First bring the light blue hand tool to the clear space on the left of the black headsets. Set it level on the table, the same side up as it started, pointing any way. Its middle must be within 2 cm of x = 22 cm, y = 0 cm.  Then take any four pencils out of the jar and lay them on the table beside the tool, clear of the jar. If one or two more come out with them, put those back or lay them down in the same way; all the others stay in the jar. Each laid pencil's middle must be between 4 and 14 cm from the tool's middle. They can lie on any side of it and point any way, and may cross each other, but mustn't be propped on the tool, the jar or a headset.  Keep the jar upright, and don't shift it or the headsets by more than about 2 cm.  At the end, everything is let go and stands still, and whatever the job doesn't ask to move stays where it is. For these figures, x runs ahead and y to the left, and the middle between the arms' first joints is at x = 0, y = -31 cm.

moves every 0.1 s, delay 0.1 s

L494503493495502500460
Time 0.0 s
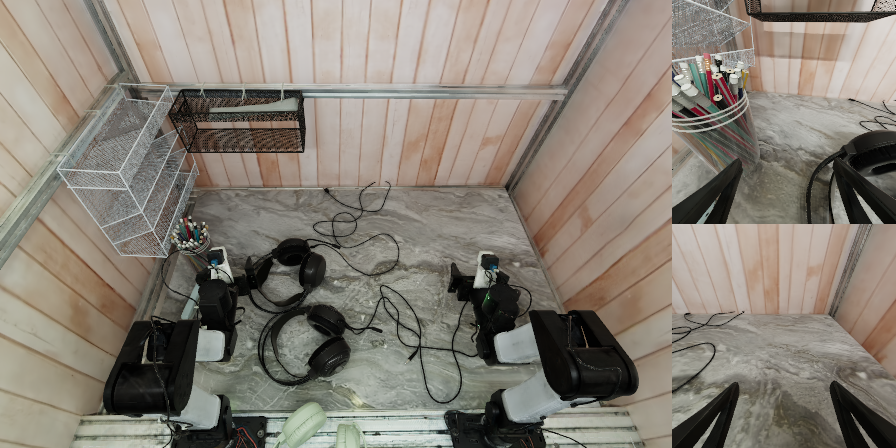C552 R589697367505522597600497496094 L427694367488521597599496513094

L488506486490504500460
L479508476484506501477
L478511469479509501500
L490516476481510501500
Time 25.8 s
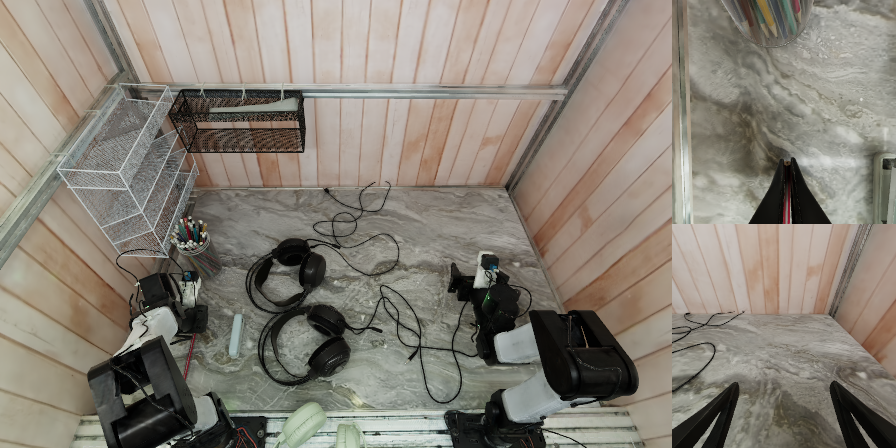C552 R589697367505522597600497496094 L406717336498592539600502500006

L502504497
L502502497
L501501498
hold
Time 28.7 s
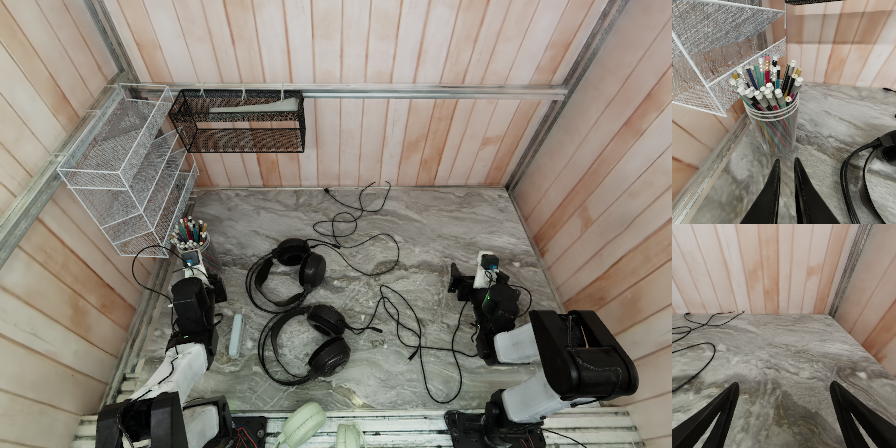C552 R589697367505522597600497496094 L413688358473533590596504527014

L489462505518492502500
L492470503513494502500
L494476502511496501500
L495479502509497501500
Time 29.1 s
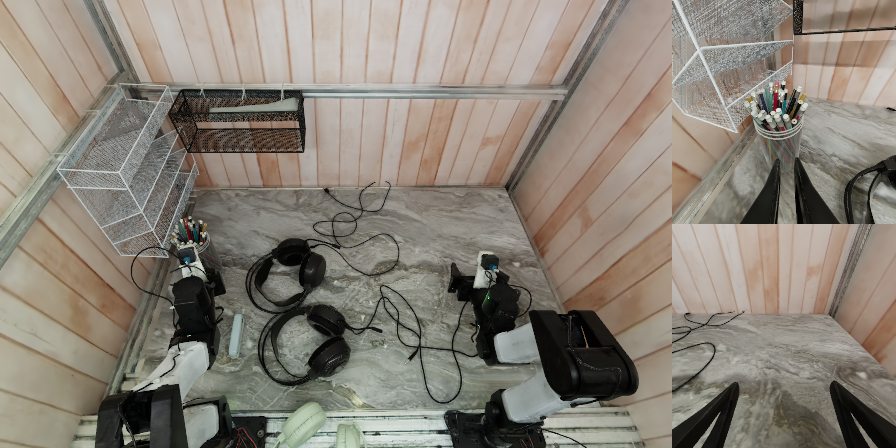C552 R589697367505522597600497496094 L411683359468523592595503532014

L496481502508497501500
L498485502507498501500
L499488501505499501500
L500493501
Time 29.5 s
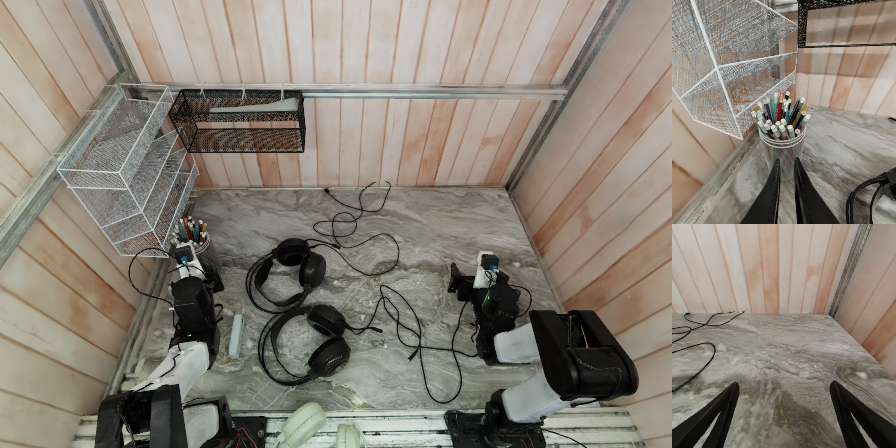C552 R589697367505522597600497496094 L410679360465517592594501535014

L500497501
hold
hold
hold
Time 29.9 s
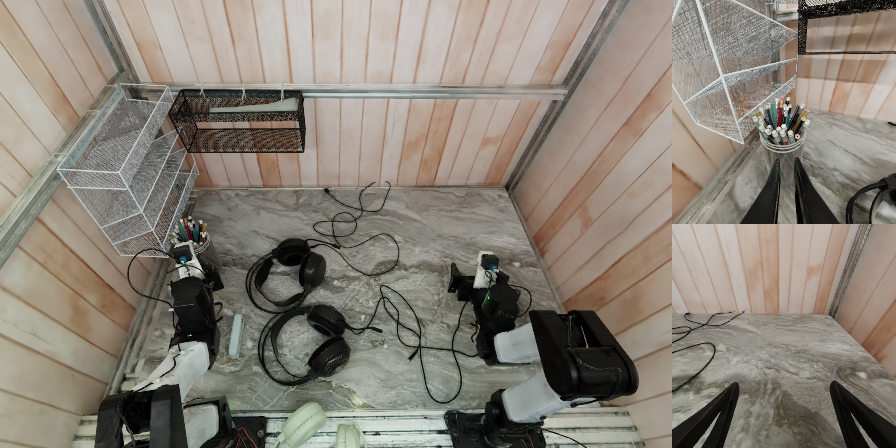C552 R589697367505522597600497496094 L410678360465515592594501535014

L500500504503502497500
L500499507506504494500
L499499512509505492500
L498499516510506491500
L499498517509505493500
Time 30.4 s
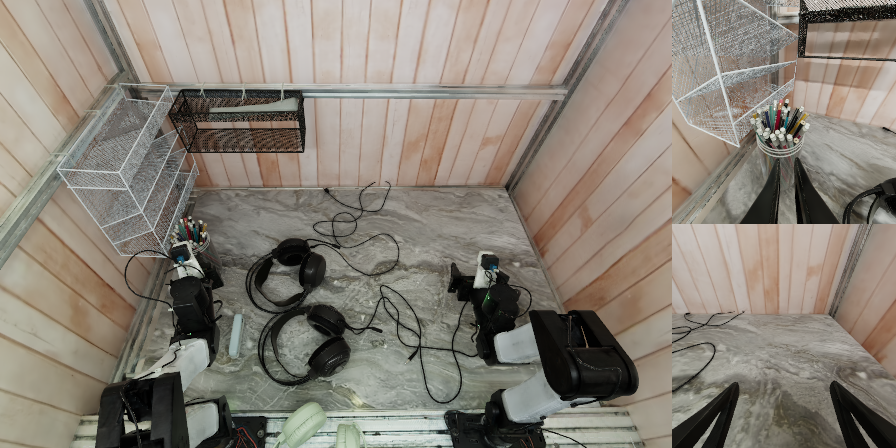C552 R589697367505522597600497496094 L410678362467513594594495534014

L499494516508504495500
L499489515507503498500
L498486515507502499500
L497488514505502500500
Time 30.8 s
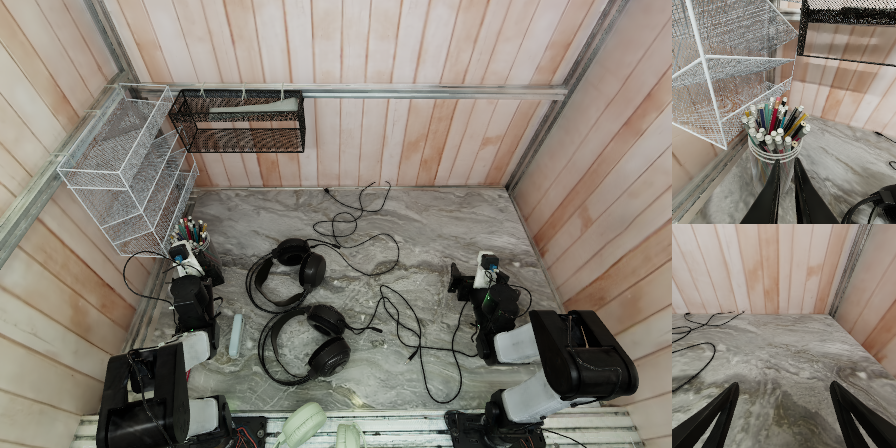C552 R589697367505522597600497496094 L409680366470511595594488531014

L497492513503502500500
L496495513
L497496512
L498496509
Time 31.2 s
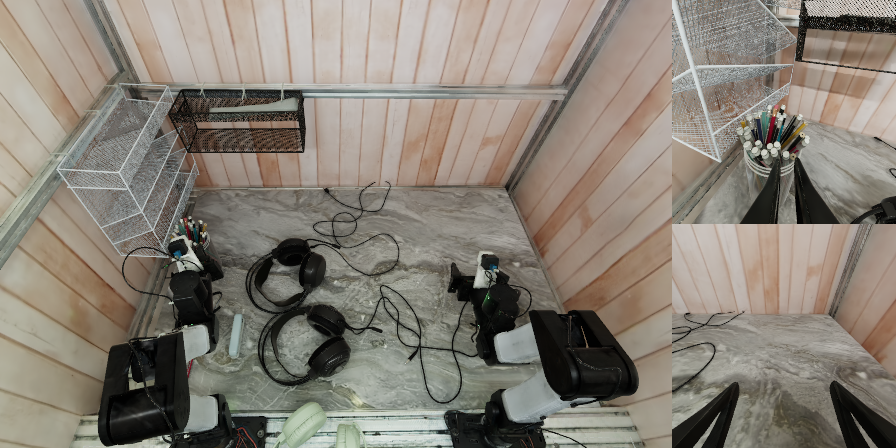C552 R589697367505522597600497496094 L409679369471509595595488530014

L498496506
L499495505
L499495505
L499496505
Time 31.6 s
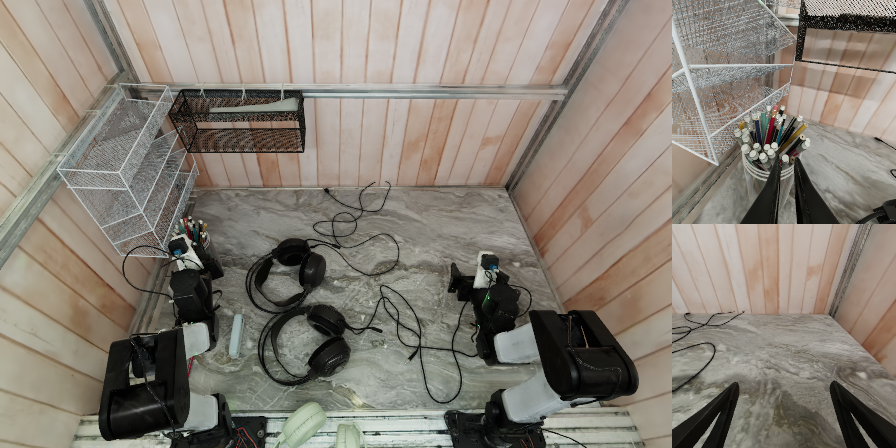C552 R589697367505522597600497496094 L409679370471509595595488530014

L498497504
L499499502
hold
hold
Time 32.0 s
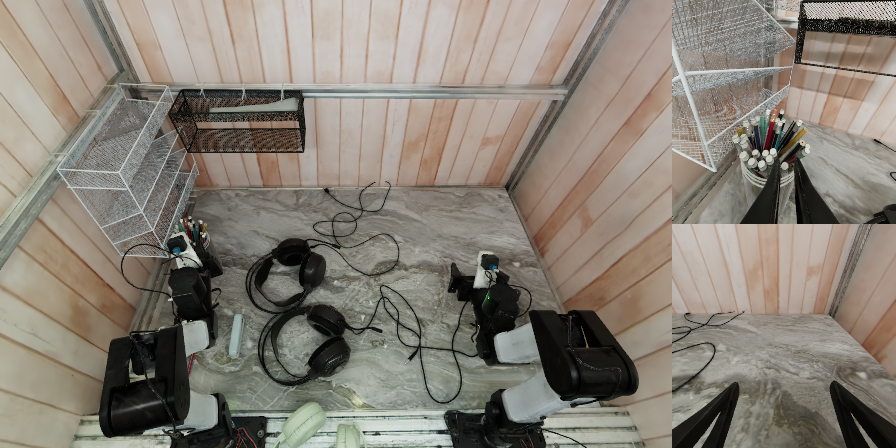C552 R589697367505522597600497496094 L408678371472508596595487529014

hold
L500500500500500500492
L500500500500500500492
hold
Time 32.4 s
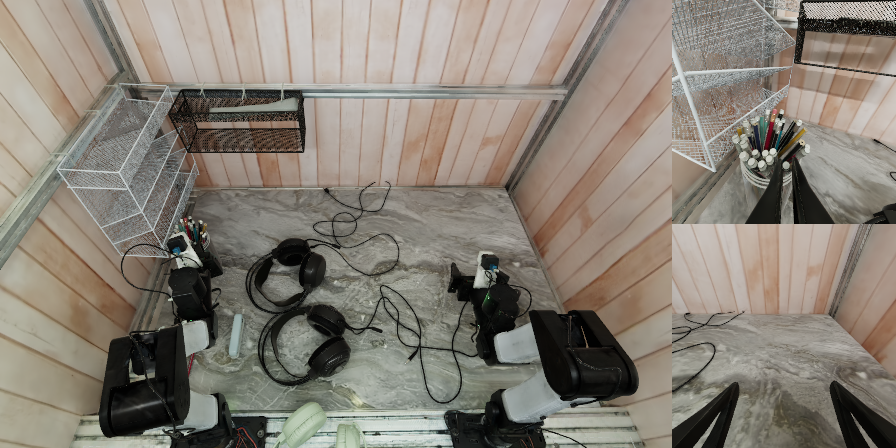C552 R589697367505522597600497496094 L408678371472508596595487529008

hold
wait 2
L500489496
L499479492
L499460484
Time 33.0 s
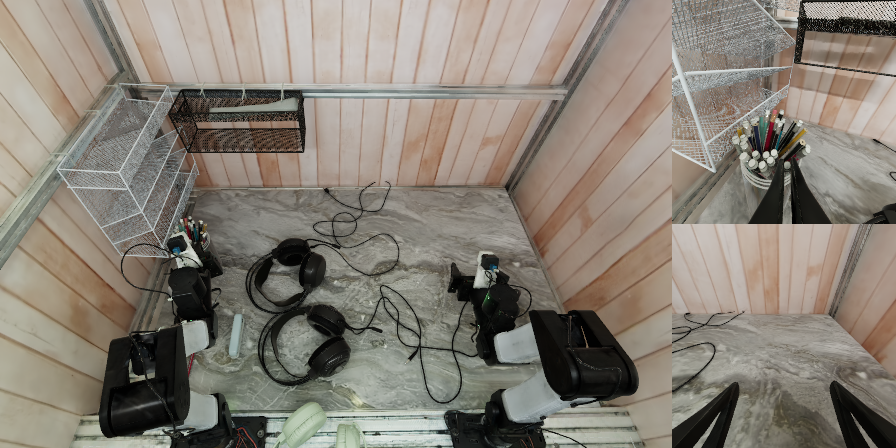C552 R589697367505522597600497496094 L408677371472508596595487529007

L499447478
L500443474
L500449473494500498500
L500458473490500497500
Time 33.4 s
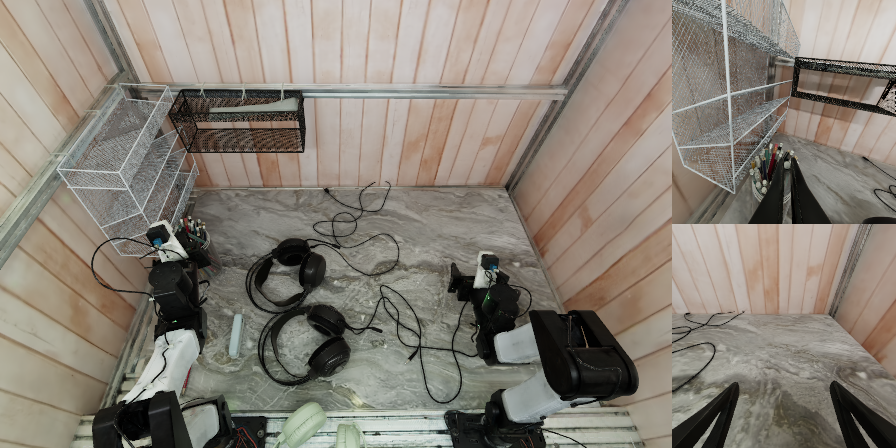C552 R589697367505522597600497496094 L407654364471497596595487528007

L500463473488500497500
L501471475487501496500
L501476476487501496500
L502496484488501496500
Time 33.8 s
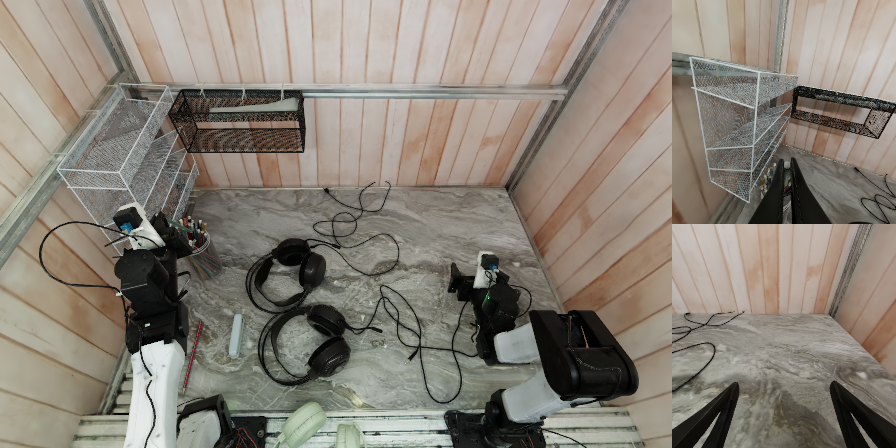C552 R589697367505522597600497496094 L406632356470497595595487529007

L503512491489502497500
L503522497490502497500
L502520498492501497500
L502514498494500498500
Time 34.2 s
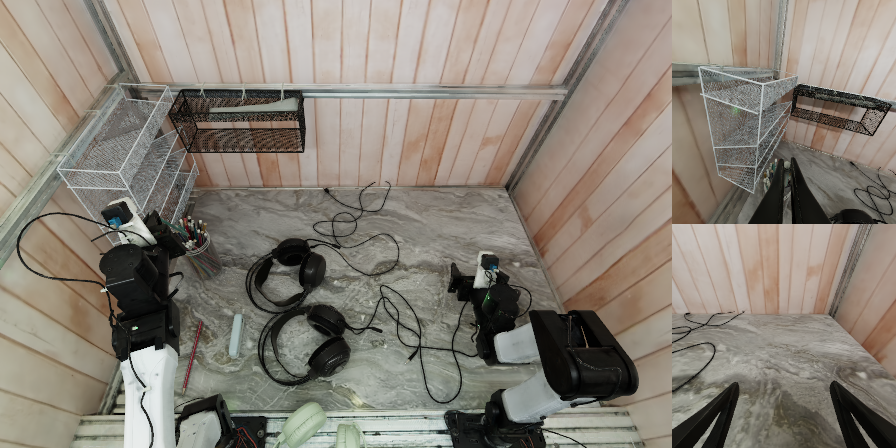C552 R589697367505522597600497496094 L407629354471502596595487529007

L501511498495500499500
L501508498497500499500
L501504498
L501501498
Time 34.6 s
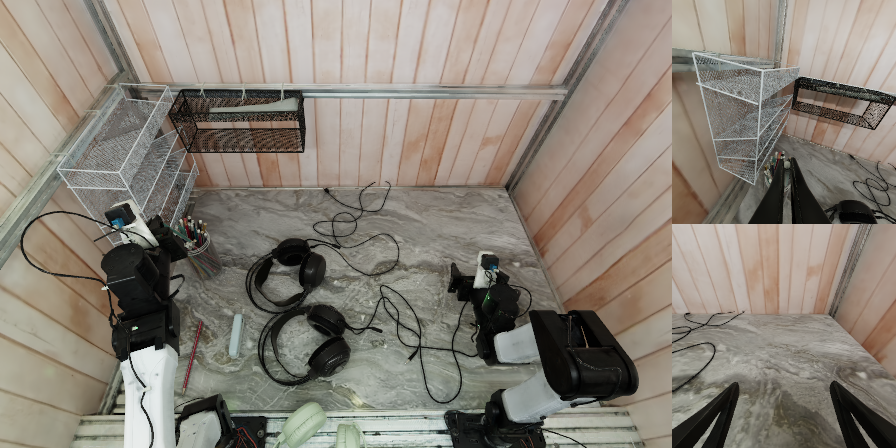C552 R589697367505522597600497496094 L407632353472507596595486529007

hold
hold
hold
L500502501
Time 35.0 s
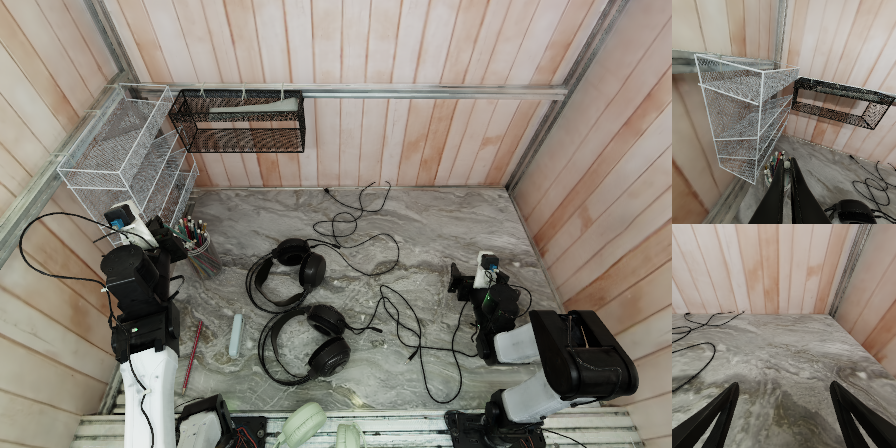C552 R589697367505522597600497496094 L407632353472507596595486529007

L500502501
L500502501
L499502501
L499502501
L499502501
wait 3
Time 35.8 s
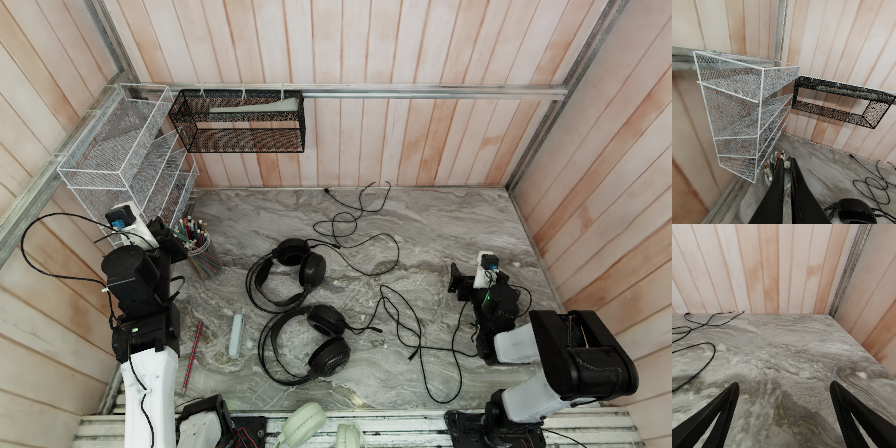C552 R589697367505522597600497496094 L407633353472508596595486529007

hold
L501498495495502500500
L502498490489504500500
L504497483482506499500
L507493478478508500500
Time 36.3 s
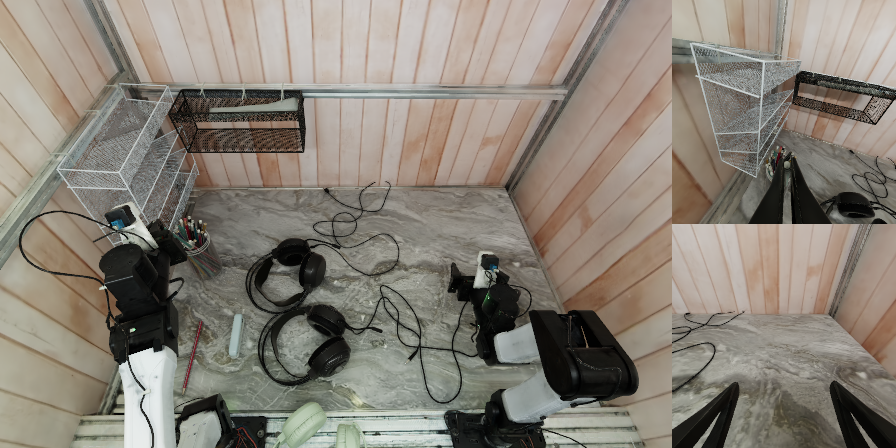C552 R589697367505522597600497496094 L406633352472513595595487530007

L510508475474510499500
L513529474471511498500
L513549474469511497500
L514556475470511497500
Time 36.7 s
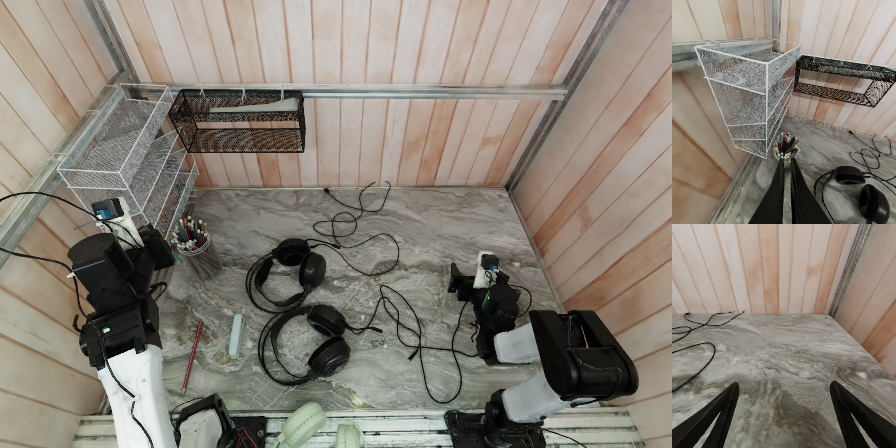C552 R589697367505522597600497496094 L406632345477531592596493527007

L513544479477510498500
L512539478479510498500
L511540478480510499500
L510537480481509498500
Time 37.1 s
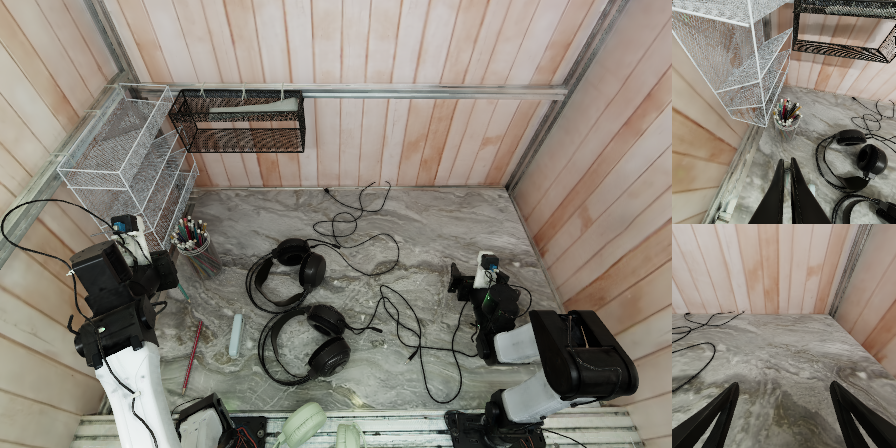C552 R589697367505522597600497496094 L408646339483553583597496522007

L511541479480510498500
L511546477479510497500
L511543478480509497500
L512545477479509497500
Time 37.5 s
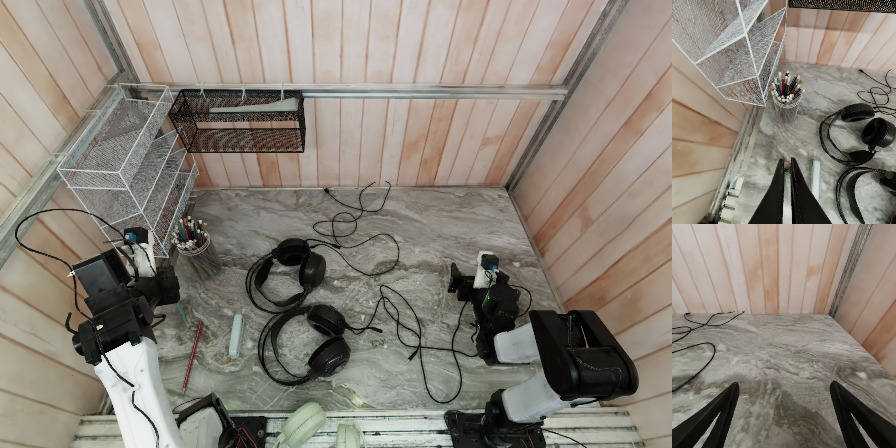C552 R589697367505522597600497496094 L408656335488566574599500517007

L512545477479509497500
L510541477481508497500
L508543475479507497500
L507543474478507498500
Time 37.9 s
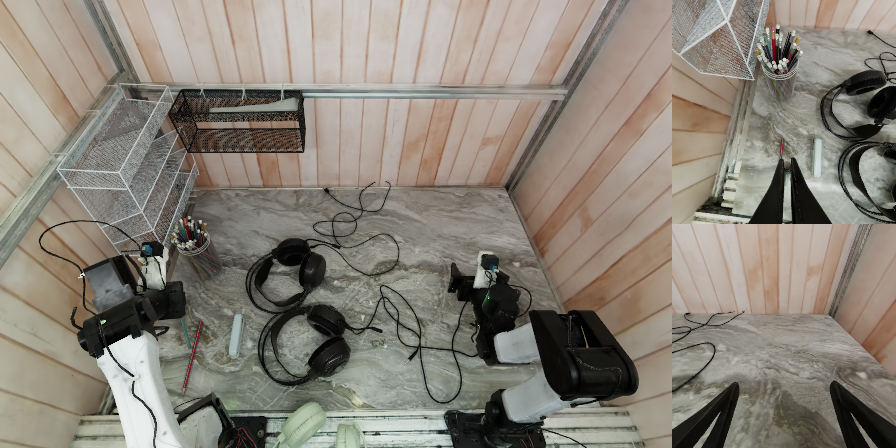C552 R589697367505522597600497496094 L410667330494578562600500510007

L507540475480506498500
L508543477480506498500
L508545480481506498500
L507539484484505498500
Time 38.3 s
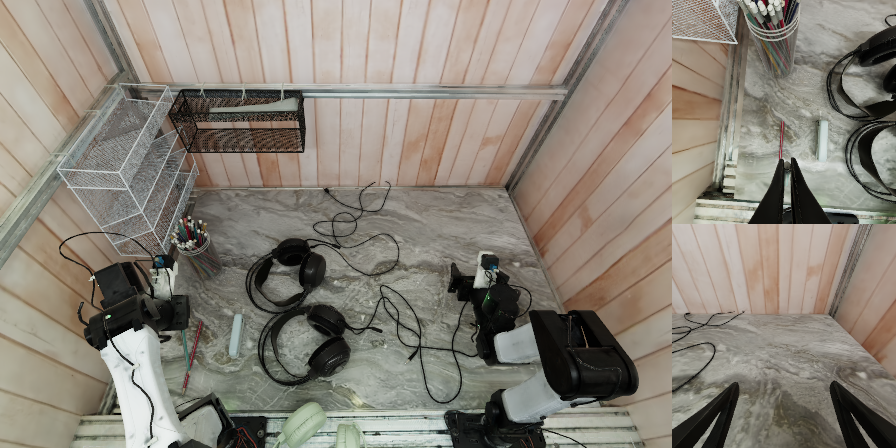C552 R589697367505522597600497496094 L411679325497587549600501505007

L506539494489504498500
L503537504494503499500
L502537509497502500500
L501539513
